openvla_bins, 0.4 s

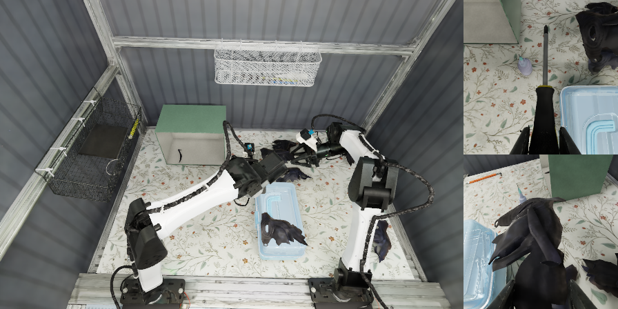R 253 12 922, -88 24 41, 16 -66 73, 46. L 50 84 753, 0 2 100, 100 2 0, 25. Camera 877, 1 -62 -78

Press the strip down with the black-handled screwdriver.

174 139 151 139 139 128 98 112 166 140 139 137 127 54
